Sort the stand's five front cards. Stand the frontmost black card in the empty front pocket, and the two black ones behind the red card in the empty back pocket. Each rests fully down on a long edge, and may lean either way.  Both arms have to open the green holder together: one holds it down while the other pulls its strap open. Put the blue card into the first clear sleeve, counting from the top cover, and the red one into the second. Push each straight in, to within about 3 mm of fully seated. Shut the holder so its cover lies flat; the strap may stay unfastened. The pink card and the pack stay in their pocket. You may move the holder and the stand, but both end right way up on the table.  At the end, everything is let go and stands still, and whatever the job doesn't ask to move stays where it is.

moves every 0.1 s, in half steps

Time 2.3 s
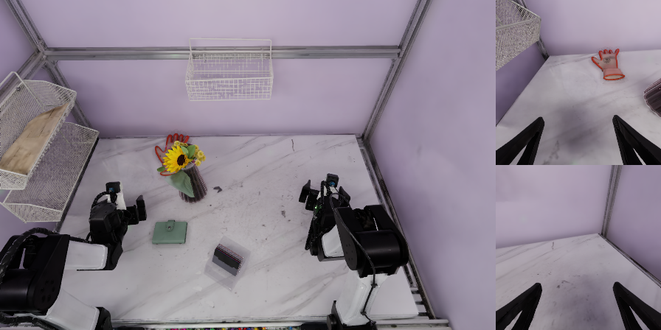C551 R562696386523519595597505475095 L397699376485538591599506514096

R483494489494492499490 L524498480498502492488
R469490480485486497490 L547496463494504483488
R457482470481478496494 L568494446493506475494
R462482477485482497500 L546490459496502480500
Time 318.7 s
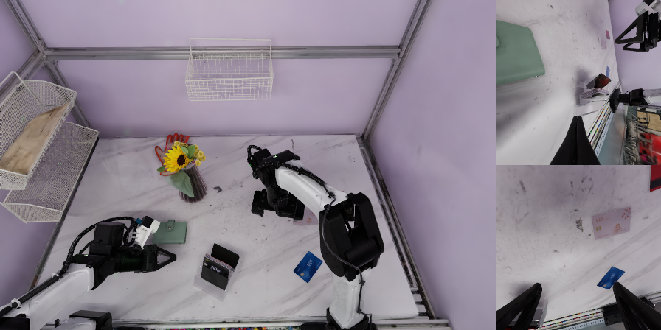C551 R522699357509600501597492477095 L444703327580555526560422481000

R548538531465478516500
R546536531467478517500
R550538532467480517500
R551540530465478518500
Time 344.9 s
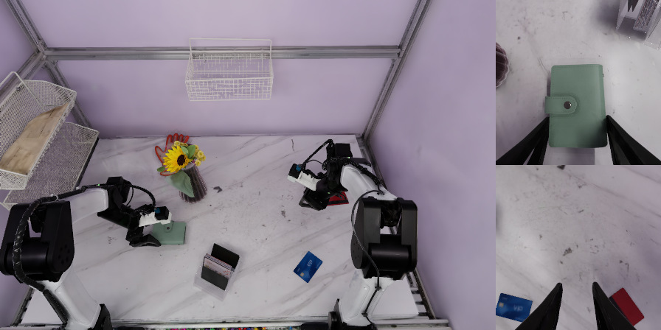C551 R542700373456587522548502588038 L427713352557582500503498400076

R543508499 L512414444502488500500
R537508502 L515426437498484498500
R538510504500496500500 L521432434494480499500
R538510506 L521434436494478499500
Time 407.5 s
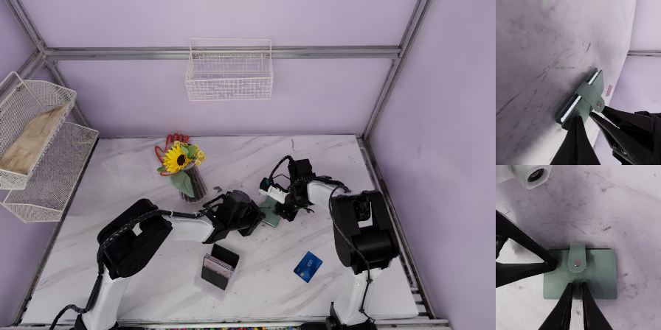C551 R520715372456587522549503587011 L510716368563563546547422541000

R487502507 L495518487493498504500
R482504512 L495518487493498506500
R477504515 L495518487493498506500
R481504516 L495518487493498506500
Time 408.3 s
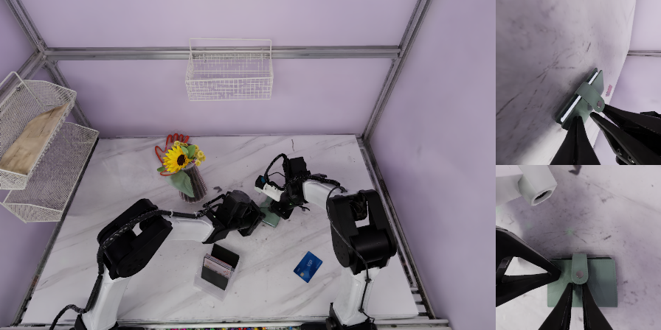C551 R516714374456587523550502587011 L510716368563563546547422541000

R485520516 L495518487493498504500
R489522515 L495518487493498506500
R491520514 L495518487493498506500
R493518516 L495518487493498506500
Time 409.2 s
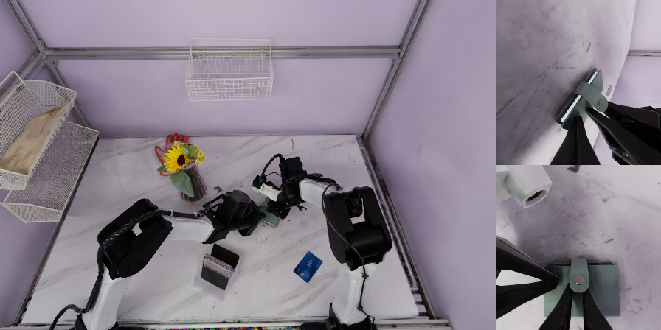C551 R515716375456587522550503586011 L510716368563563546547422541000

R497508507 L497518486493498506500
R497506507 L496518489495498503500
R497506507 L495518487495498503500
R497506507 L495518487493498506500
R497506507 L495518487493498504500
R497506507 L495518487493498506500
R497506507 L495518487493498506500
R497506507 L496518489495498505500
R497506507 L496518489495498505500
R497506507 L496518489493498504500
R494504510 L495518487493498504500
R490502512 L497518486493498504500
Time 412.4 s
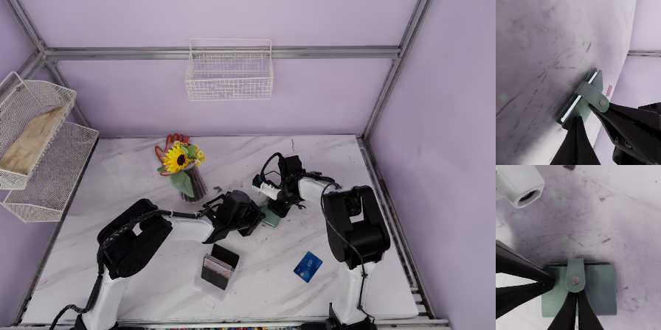C551 R515716375458588522551502586000 L510716368563563546547422541000

R487508505 L496518489495498503500
R487508505 L495518487493498504500
R487508505503498505500 L495518487493498504500
R487508505503496505500 L497518486493498504500
R487508505503496503500 L495518487495498505500
R487508505503496505500 L496518489495498505500
R487508505503496505500 L496518489495498505500
R487508505503496503500 L496518489493498504500
R487508505503496503500 L495518487493498504500
R487506505503496505500 L495518487493498504500
R487508505503496505500 L497518486495498505500
R487508505503496503500 L495518487495498505500
R487506505503496505500 L496518489495498503500
R487508505503496505500 L496518489493498504500
R487508505503496503500 L495518487493498504500
R487508505503496503515 L495518487493498504500
R487506505503496505515 L497518486495498505500
R488508503503496505511 L497518486495498505500
R482508494499494506500 L495518487495498505500
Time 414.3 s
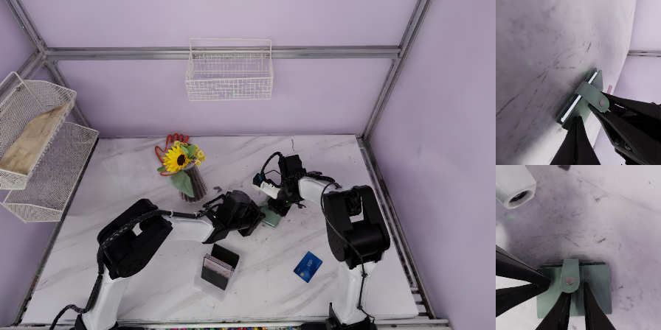C551 R516716377460588524552500585014 L510716368563563546547422541000

R482508494497494507500 L496518489493498504500
R482508494499494506500 L496518489493498504500
R482508494499494506500 L497518486493498504500
R482508494499494506500 L497518486495498505500
R482508494500494508500 L495518487495498505500
R482508494499494506500 L495518487495498505500
R482508494497494507500 L495518487493498504500
R482508494497494507500 L497518488493498504500
R482508494500494508500 L495518487493498504500
R482508494500494508500 L496518489495498505500
R482508494500494508500 L496518489495498505500
R482508494500494508500 L496518489495498503500
R482508494500494508500 L496518489493498504500
R482508494500494508500 L496518489493498504500
R482508494500494508500 L497518486493498504500
R482500492500494508500 L496518489495498503500
R479492490500494508500 L496518489495498505500
R479492490500494508500 L496518489495498505500
R479492490499494506500 L496518489493498504500
R479496490500494508500 L495518487493498504500
R479500490500494508500 L497518486493498504500
R479504490500494508500 L495518487495498505500
R481506490499494506500 L497518486495498505500
R481506490499494506500 L495518487495498505500
R481506490500496508500 L495518487493498504500
R479506490500494508500 L496518489493498504500
R479506490500494508500 L497518488493498504500
R481506490499494506500 L497518488495498503500
R479506490500494508500 L495518487495498505500
R479506490500494508500 L495518487495498505500
R481506490499494506500 L496518489495498503500
R479506490500494508500 L496518489493498504500
R479506490500494508500 L497518488493498504500
R481506490500494508500 L497518486495498503500
R479506490499494506500 L496518489495498505500
R479506490499494506500 L496518489495498505500
R485502489503494512500 L496518489495498503500
R491498486504494518500 L496518489493498504500
R494494483507494523500 L497518486493498504500
R500490482510494527500 L496518489495498503500
R496490482512494528500 L495518487495498505500
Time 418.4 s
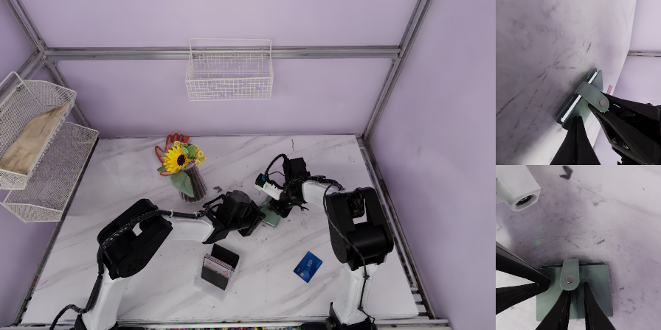C551 R516716377453584528552501585014 L510716368563563546547422541000

R494490481515494530500 L497518486495498505500
R490490482515494533500 L495518487495498503500
R488492482515494533500 L496518489493498504500
R486492485510494527500 L495518487493498504500
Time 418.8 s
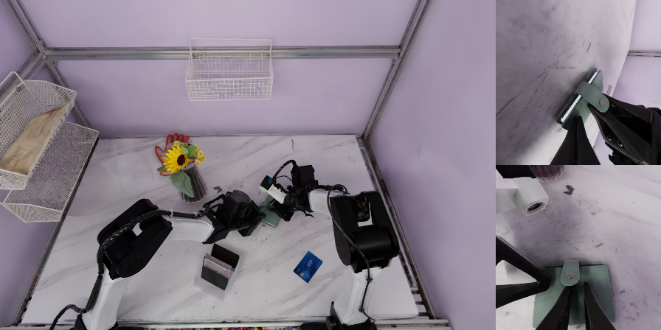C551 R516716377443574535552500586014 L510716368563563546547422541000

R485492487504494518500 L497518486495498503500
R483492487501496512500 L495518487495498505500
R481494488500496510500 L496518489495498505500
R481494488500494510500 L496518489495498505500
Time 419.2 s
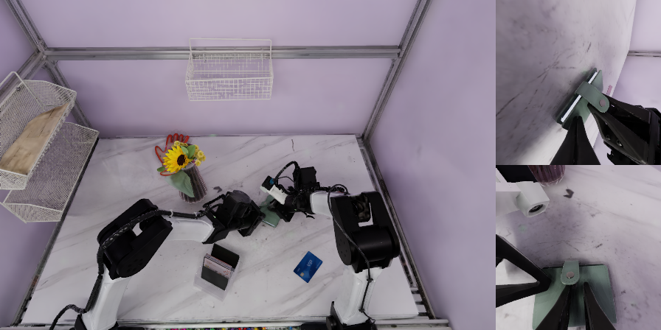C551 R516716377441573535552501585014 L510716368563563546547422541000

R481494490502494510500 L497518486493498504500
R481494488502494510500 L496518489493498504500
R481494490502494510500 L496518489493498504500
R481494490502494510500 L497518486495498505500
R481494490502494510500 L497518486495498505500
R481494488502492510500 L496518489495498505500
R481494488502492508500 L496518489493498504500
R483494487502494508500 L497518486493498504500
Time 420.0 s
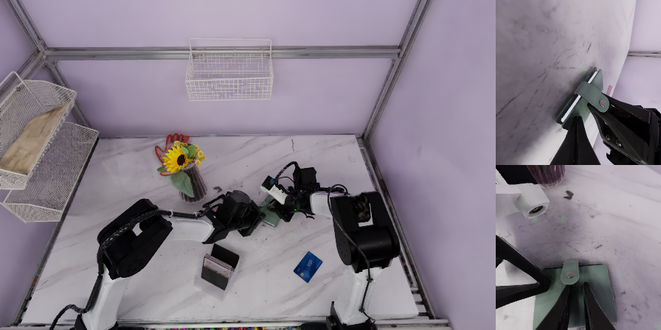C551 R515716377441572536553501585014 L510716368563563546547422542000

R483494487499494506500 L497518486493500504500
R485494487499494506500 L497518486495500505500
R485494487499494506500 L497518486495500505500
R485494487499494506500 L497518486495500505500
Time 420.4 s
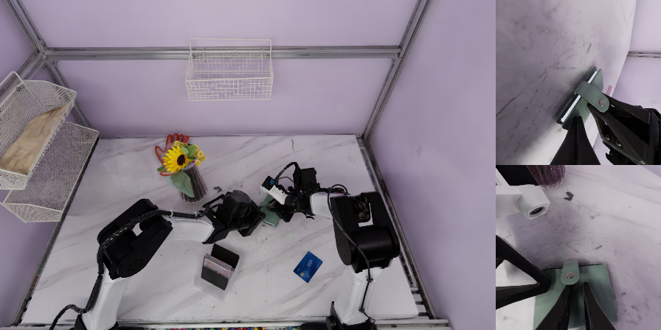C551 R515716377440571537552500585014 L510716369563563547547422542000

R485494487497494505500 L497518486495500505500
R487494486497494505500 L497518486495500505500
R487494486497494505500 L497518486495500505500
R487494486497494505500 L497518486495500505500
R487494488497494505500 L497518486495500505500
R487496488497494505500 L497518486495500505500
R487496488497494505500 L497518486495500505500
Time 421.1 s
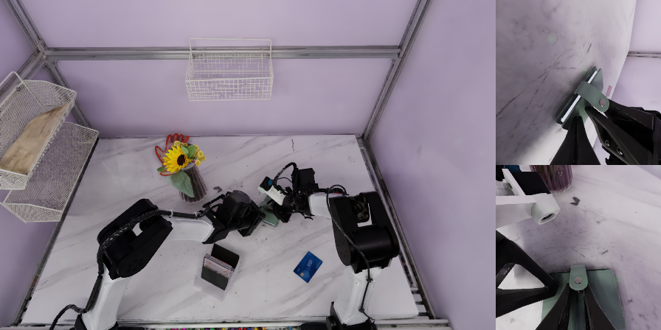C551 R512715376437569534549502587014 L510716369563563547547422542000

R505500497 L497518486495500505500
R512502497 L497518486495500503500
R512502497 L497518486495500503500
R510502498 L497518486495500503500
R509502496 L497518486495500503500
R510502498 L497518486495500503500
R510500500 L497518486495500503500
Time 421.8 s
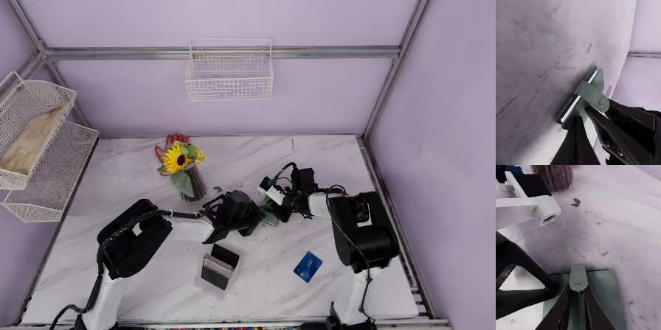C551 R512714376436569534549502587015 L510716368562563547547422542000

R508502500 L497518486495500503500
R508502498 L497518486495500503500
R506502499 L497518486495500503500
R510504500 L497518486495500503500
R513506501 L497518486495500503500
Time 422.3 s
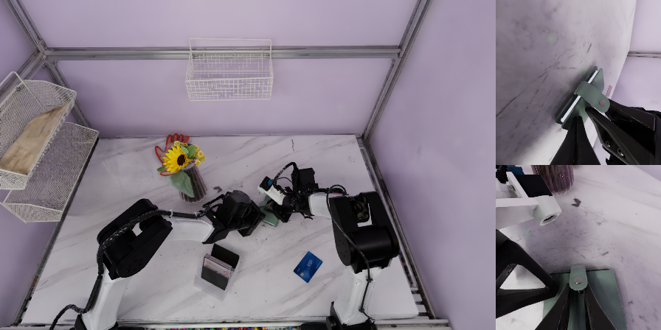C551 R512714376436569534549503587015 L510716368563563547547422542000

R513508501 L497518486495500503500
R509510502 L497518488495500505500
R505510505 L497518488495500505500
R505512505 L497518488495500505500
R505512505 L497518488495500505500
R505512505 L497518488495500505500
R505512505 L497518488495500505500
R505512505 L497518488495500505500
R505512505 L497518488495500505500
R505512503 L497518488495500503500
R505512503 L497518488495500505500
R505512503 L497518488495500505500
R505512503 L497518488495500505500
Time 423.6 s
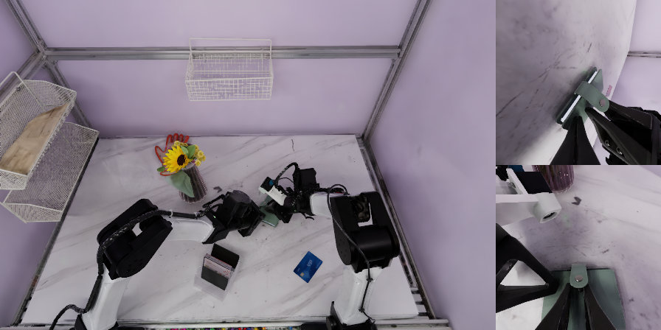C551 R513715376436569533549504587015 L510716368563563546547422542000

R505510503 L497518488495500503500
R505506503 L497518488495500505500
R505504503 L497518488495500505500
R505504503 L497518488495500503500
R505504503 L497518488495500503500
R505504503 L497518488495500505500
R505504503 L497518488495500505500
R505504503 L497518488495500505500
R503504503 L497518488495500505500
R503502503 L497518488495500505500
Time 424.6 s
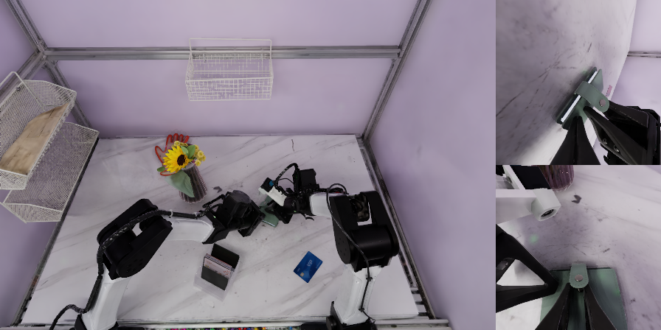C551 R513716375436569533549504587015 L510716368563563546547422542000

R502502502 L497518488495500505500
R502502502502502498495 L497518488495500505500
R502502502502502498495 L497518488495500505500
R500502500500502498495 L497518488495500505500
R500502498498500498495 L497518488495500505500
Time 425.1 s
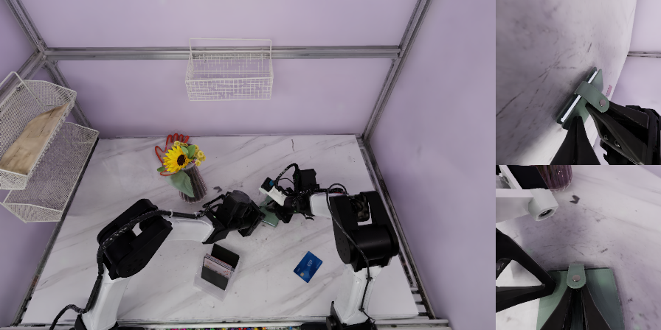C551 R514716376437569535549502587007 L510716368563563546547422542000

R499502496498500500495 L497518488495500505500
R498502492496500501495 L497518488495500505500
R499502494 L497518488495500505500
R499502494 L497518488495500505500
R499502494496500501507 L497518488495500503500
R499502494 L497518488495500505500
R499502494 L497518488495500505500
R499502496 L497518488495500505500
L497518488495500503500
L497518488495500503500
L497518488495500503500
L497518488495500505500
L497518488495500503500
L497518488495500503500
L497518488495500505500
L497518488495500505500
L497518488495500503500
L497518488495500505500
L495506485495500505500
L494494481495500505500
L493492469491498506500
L491490459490498508500
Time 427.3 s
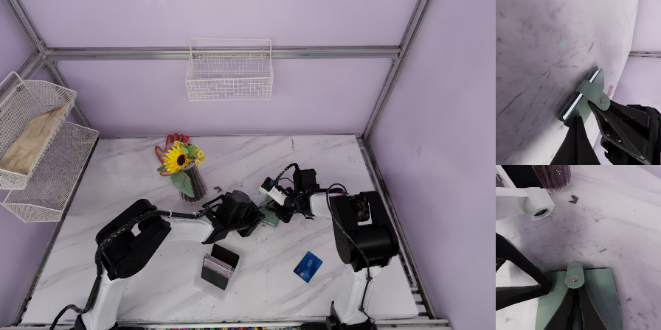C551 R514716377437569535550502587004 L509716367561564546548424543000

L494488452487496507500
L499486449487496505500
R502494498502498502500 L504484460490498502500
R503486497503498503500 L511478475
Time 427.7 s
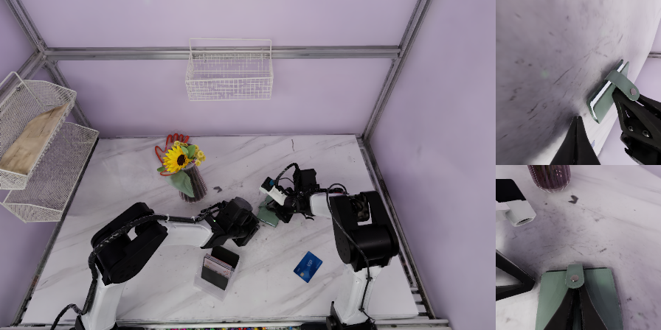C551 R514716377437569535550502587004 L505721360553574541555433550000

R505480495505498505500 L527450500505500487500
R505474495506498509500 L528450504507500484500
R509468492506498511500 L528450504507500484500
R509462494509498512500 L528450504507500484500
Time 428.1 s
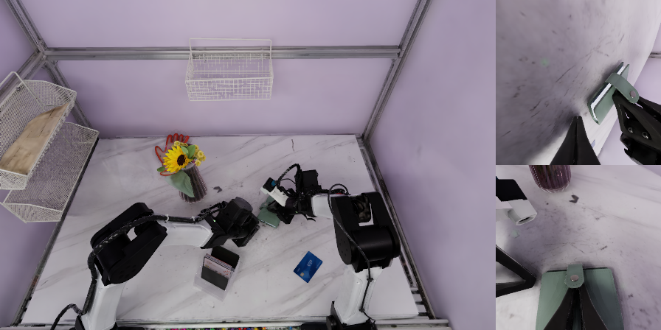C551 R515716375436568534551504586004 L505721360553574541555433551000

R509456496513498512500 L528450504507500484500
R508450500515496513500 L528452506509500484500
R507446505517496513500 L529452510509500486500
R506442509519496514500 L529452512511502483500
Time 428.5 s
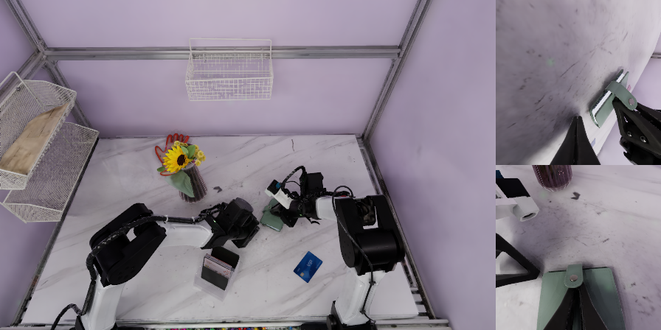C551 R517716372435568533552508585005 L505721358552575540555435552000

R503442512521496514500 L527454513511502485500
R503440514523494513500 L526456517511502485500
R503436516526494515500 L525456519511500485500
R502434518528494514500 L521456522511500485500
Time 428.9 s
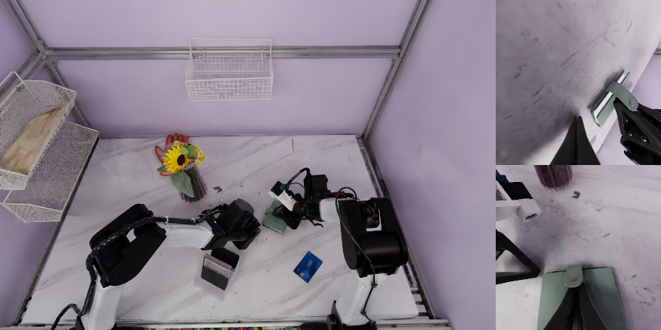C551 R519715370433567533552511585005 L506721356554576537555435552000

R498436521527494513500 L520458524514498487500
R493436526529492510500 L518458527514498487500
R490436529529492510500 L516462525512498489500
R490436529529492510500 L511470520509498492500
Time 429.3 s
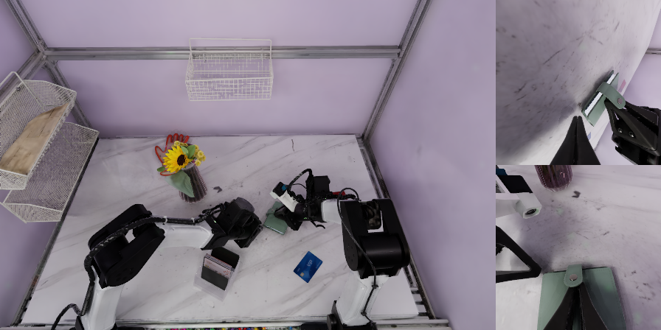C551 R520715369433566533552511584005 L508717358557572540552431550000

R490436529529492510500 L505480515507498494500
R490442529527492511500 L504488511
R491454526524494507500 L502492508
R494472522517496504500 L499496506
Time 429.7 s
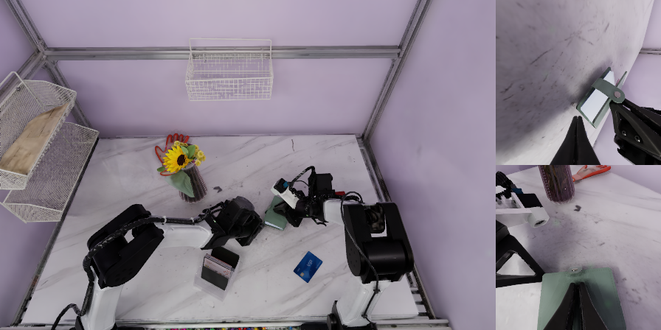C551 R519709371429561536550507586005 L509716359558570541551429549000

R496482517513498501500 L499500504
R499488513508500500500
R500492510
R499494506
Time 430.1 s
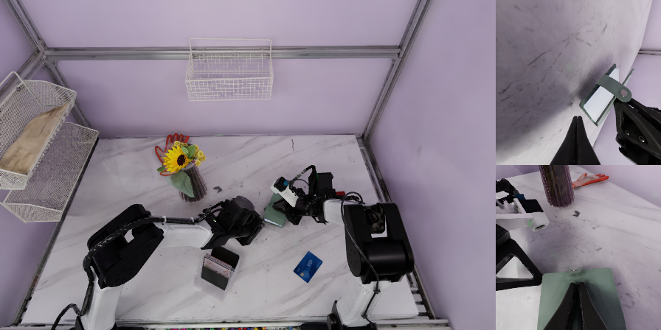C551 R518708373429559538549504587005 L509715359558570542550429549000

R501498504
hold
hold
R495504505497500497500
R490508508497500495500
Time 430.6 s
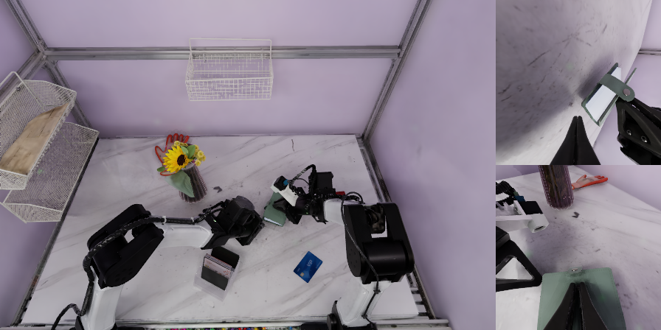C551 R518706374429558539549502587005 L509715359558570542551429549000

R485516507494500491500
R486530503490502490500
R485542497487502488500
R489550496483502487500
